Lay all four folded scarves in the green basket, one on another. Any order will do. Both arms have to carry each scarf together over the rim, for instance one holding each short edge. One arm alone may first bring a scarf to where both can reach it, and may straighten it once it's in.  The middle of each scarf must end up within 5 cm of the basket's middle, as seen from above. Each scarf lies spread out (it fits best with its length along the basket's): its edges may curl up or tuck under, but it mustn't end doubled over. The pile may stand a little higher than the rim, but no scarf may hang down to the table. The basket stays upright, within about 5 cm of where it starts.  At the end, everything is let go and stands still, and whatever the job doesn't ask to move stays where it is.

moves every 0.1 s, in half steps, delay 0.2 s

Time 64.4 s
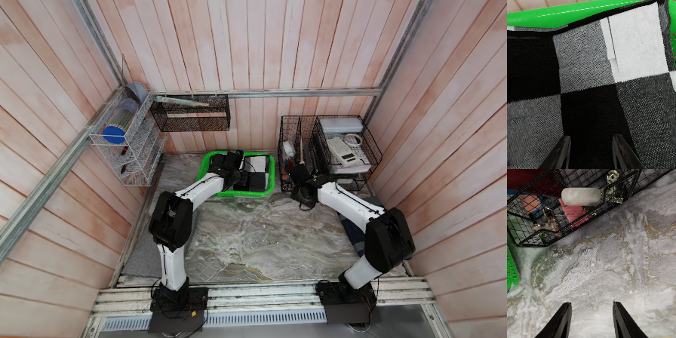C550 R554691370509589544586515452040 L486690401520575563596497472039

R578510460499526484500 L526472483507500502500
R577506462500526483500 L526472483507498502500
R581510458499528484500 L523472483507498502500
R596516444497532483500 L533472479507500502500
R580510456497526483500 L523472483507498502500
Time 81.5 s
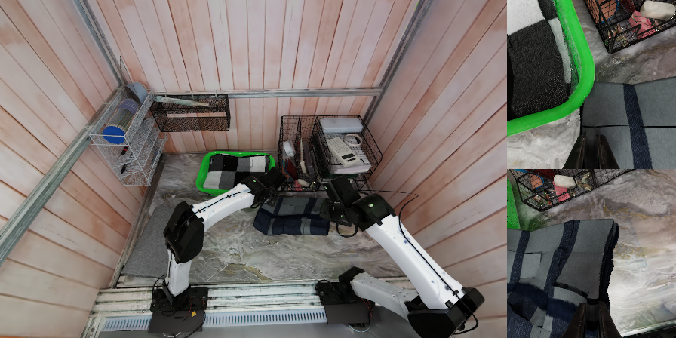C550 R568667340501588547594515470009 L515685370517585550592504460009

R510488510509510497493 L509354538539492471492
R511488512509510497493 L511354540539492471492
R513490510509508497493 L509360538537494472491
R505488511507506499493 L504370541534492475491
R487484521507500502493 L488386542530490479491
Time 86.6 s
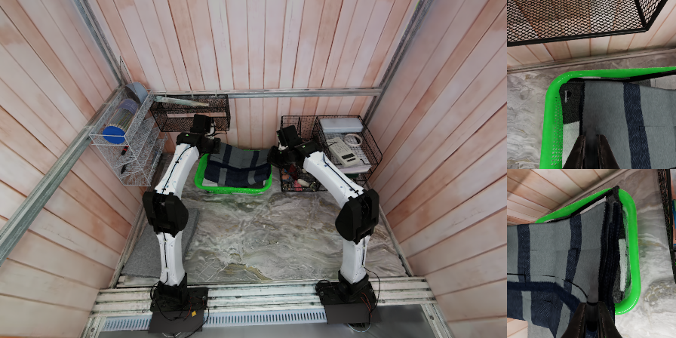C550 R515665401456574551582556490009 L453660420508574566599498490009

R448508553508494517493 L465532547504496499492
R445516553505494517493 L458538549503494500492
R458540540504496513493 L468564539
R473558526504496510493 L487580529
R484568515504498496493 L500590523
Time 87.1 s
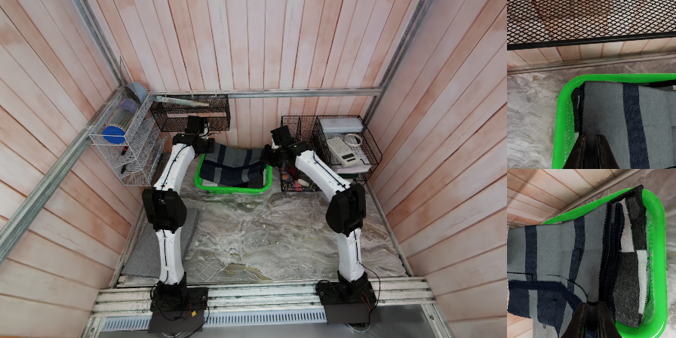C550 R508669408450571550579560493009 L446664425506574567600499493009

R488576511502498484493 L501578518
R490560515505500476493 L501544521511500497492
R493558518505500470493 L500530520511500497491
R494552514503498469493 L501520516511500497491
R498550510502498468493 L504514513510500499492
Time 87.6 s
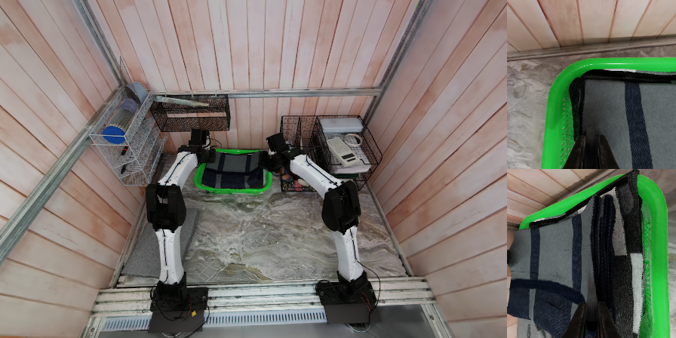C550 R508681409457575550585553493009 L445683426505576565600500494009

R503550506499498467493 L507514510509502497492
R504550504498498469493 L506514509506502497491
R504552501496498470493 L504516507506502497491
R504554499495498472493 L506518506
R504556499495498472493 L504524504
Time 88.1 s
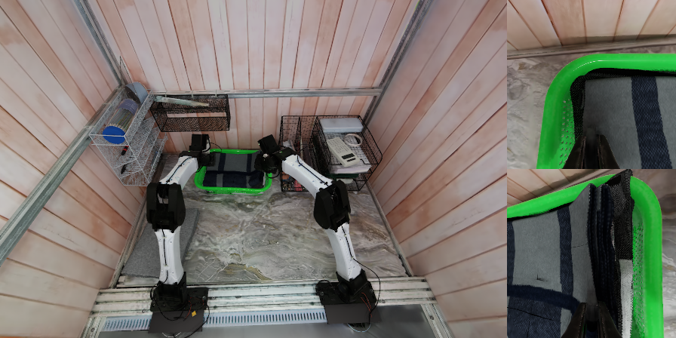C550 R508686411471581551593537494009 L444688427504574567600500494009

R501554499495498474493 L506524503
R499548499495498480493 L506518503
R496544499495498486493 L506518503
R494542497496498490493 L506520503
R493542498496498490493 L504524501
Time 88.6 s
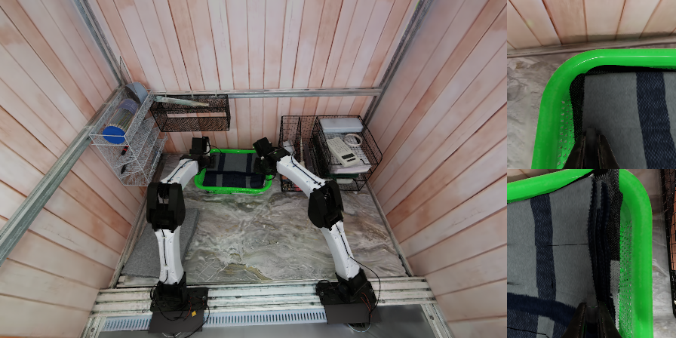C550 R510691410483585550597523494009 L443691427504573568600500494009

R493544498497500491493 L504528501
R493550498496500490493 L504530501
R493546498496500493493 L506528500
R492542500496500496493 L506524500
R492538500 L507522499
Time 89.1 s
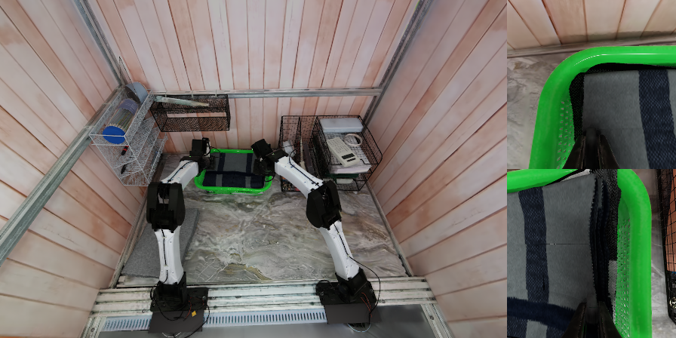C550 R510693410487585551598518495009 L443693428504572569600501494009

R492538500 L507522499
R492538500 L507522499496500496491
R492538500 L507522499496500496491
R492534500 L507522499496500496492
R490526498 L507522499496502496491
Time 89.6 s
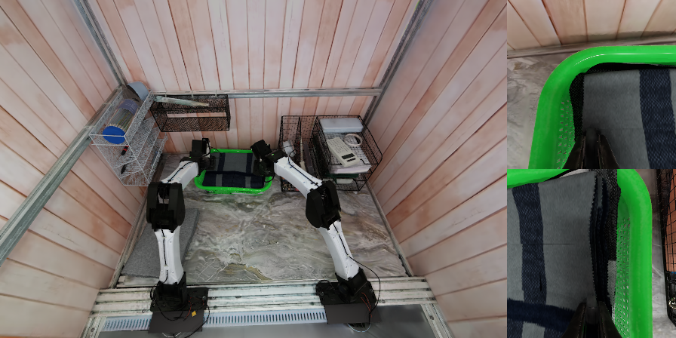C550 R510694410488586550598517495009 L443693428504572570600501494009

R490520498 L509520497494502497492
R492514497 L510520496494502497492
R492512497 L507522496494500497492
R492512497 L504518496
R493512498 L504516496
